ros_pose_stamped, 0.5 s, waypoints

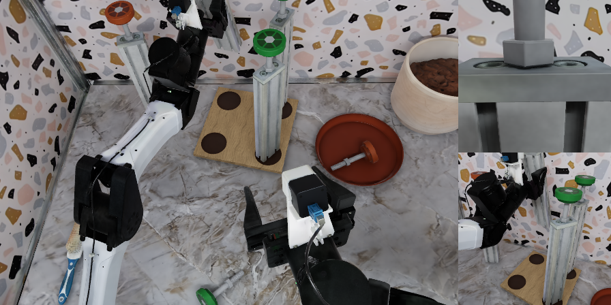R 215 -34 405, 94 32 -11, 32 -95 2, 86. L 652 108 404, 83 -25 49, -29 -96 0, 61. Camera 0 -10 853, 51 10 -85, 6 -100 -8
right_pose: {position: {x: 0.2154, y: -0.0341, z: 0.4051}, orientation: {x: -0.735, y: -0.129, z: -0.658, w: 0.101}}
right_gripper: {position: 0.0863}
left_pose: {position: {x: 0.6518, y: 0.1081, z: 0.4035}, orientation: {x: 0.497, y: -0.075, z: 0.855, w: 0.125}}
left_gripper: {position: 0.0606}

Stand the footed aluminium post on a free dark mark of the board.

right_pose: {position: {x: 0.2154, y: -0.0341, z: 0.4052}, orientation: {x: -0.735, y: -0.129, z: -0.658, w: 0.101}}
right_gripper: {position: 0.0880}
left_pose: {position: {x: 0.6597, y: 0.1052, z: 0.3595}, orientation: {x: 0.522, y: -0.079, z: 0.840, w: 0.123}}
left_gripper: {position: 0.0196}
